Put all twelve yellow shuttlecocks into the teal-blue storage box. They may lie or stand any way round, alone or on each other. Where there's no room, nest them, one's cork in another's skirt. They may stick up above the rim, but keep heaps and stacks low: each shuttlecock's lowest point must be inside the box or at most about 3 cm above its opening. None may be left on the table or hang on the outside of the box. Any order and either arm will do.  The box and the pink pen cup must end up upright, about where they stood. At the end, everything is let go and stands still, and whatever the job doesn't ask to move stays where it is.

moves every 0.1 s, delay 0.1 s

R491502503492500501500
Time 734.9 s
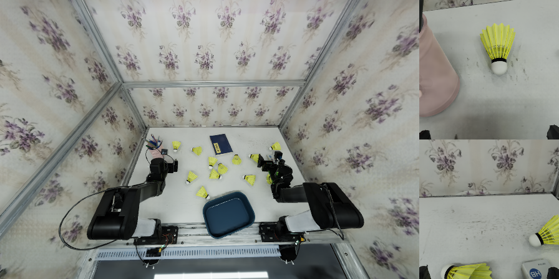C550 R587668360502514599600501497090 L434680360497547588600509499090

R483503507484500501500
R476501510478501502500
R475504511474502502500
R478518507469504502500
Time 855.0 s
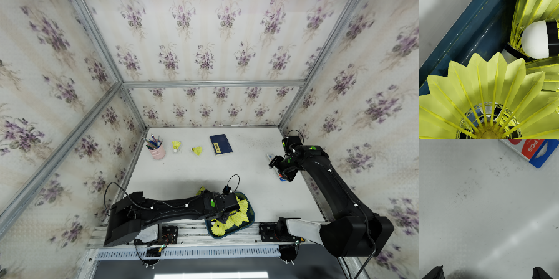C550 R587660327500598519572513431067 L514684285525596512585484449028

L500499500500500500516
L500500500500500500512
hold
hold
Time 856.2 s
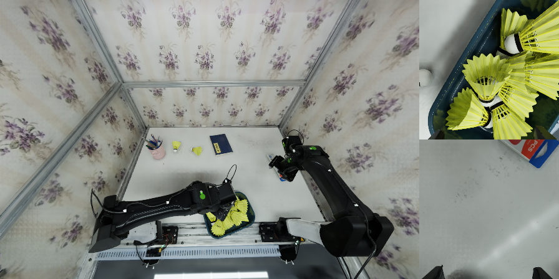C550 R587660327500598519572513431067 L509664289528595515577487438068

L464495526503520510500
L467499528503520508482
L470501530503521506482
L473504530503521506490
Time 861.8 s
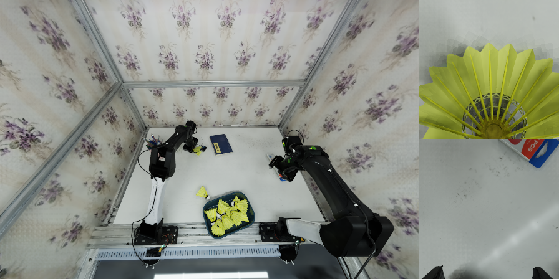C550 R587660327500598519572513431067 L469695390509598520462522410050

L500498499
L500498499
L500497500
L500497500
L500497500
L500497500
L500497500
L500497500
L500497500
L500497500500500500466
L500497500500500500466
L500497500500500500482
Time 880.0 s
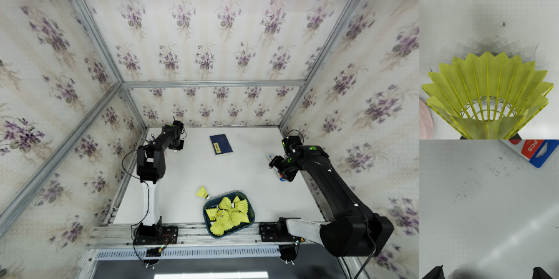C550 R587660327500598519572513431067 L440688385482596522598520494025

L530478459495520495490
L532484460496521494490
L530485461497520494490
L530483463498520493490
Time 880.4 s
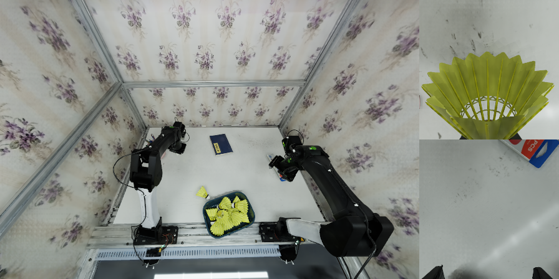C550 R587660327500598519572513431067 L447683372489598518596515475025

L530481465500520493490
L531482465501520493490
L531484464501520493490
L531484465501520492490
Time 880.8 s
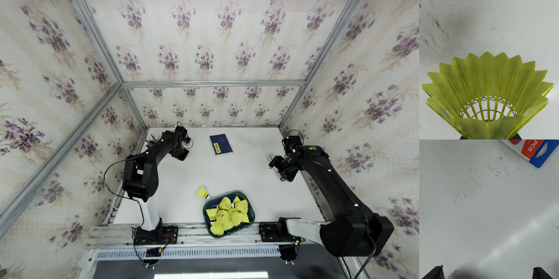C550 R587660327500598519572513431067 L455680359498599515590509457025

L531484466502520492490
L531484466502520491490
L531485465502520491490
L531485465503520491490
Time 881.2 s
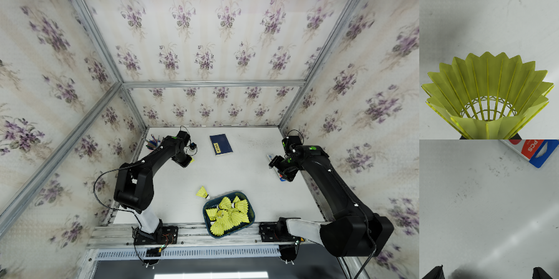C550 R587660327500598519572513431067 L463678348506599513580503441025

L531486464503520491490
L531486464503520491490
L531486465503520490490
L531486464503519490490
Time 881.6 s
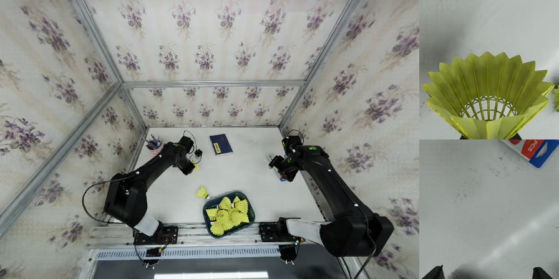C550 R587660327500598519572513431067 L471676336515598511567498426025

L531487463504519490490
L531487463504519490490
L530487463504519490490
L530487464504519489490
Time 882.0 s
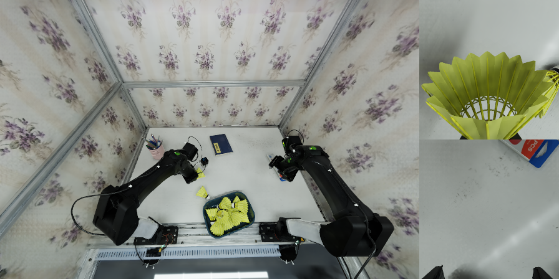C550 R587660327500598519572513431067 L479673324524597509552495415025

L530487463505518489490
L530487463505518489490
L530487463505518489490
L530487464505518489490
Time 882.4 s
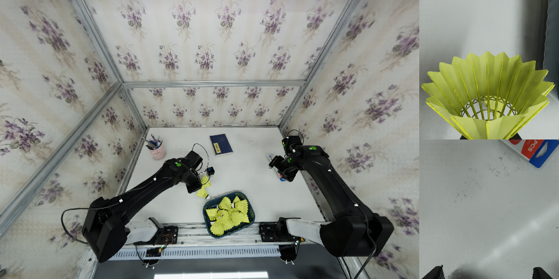C550 R587660327500598519572513431067 L487671312533594507534495406025

L530488463506517489490
L530487463506517488490
L530486463506516488490
L530486465506515488490
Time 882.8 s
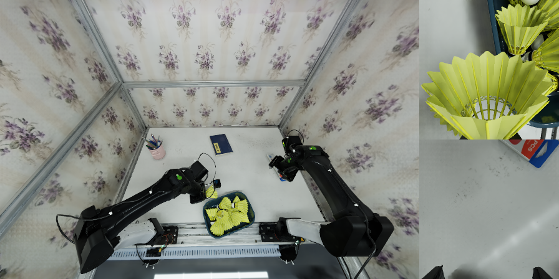C550 R587660327500598519572513431067 L494669300541591505515499401025

L530486465507515487490
L529487465507514487490
L529487466508513487490
L530487468508512487490
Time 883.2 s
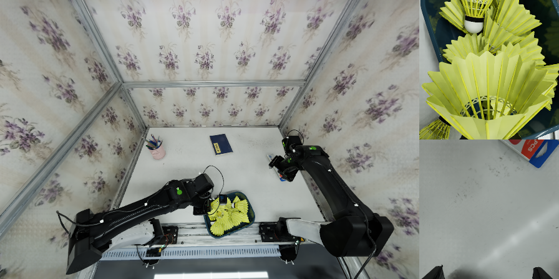C550 R587660327500598519572513431067 L502668287549587501496504400025

L528496473509511487490
L524504479508509488490
L519505488507505490490
L516504497505502491490
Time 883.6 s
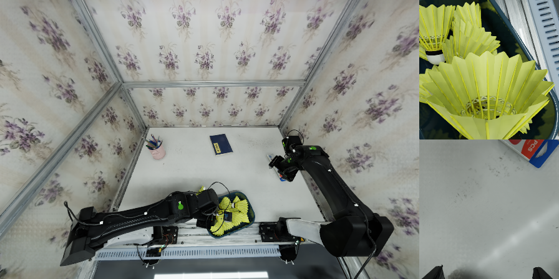C550 R587660327500598519572513431067 L508671277554584498481510402025

L514502502504500491490
L511506502502499492490
L509506501502499494490
L509503501501499494490
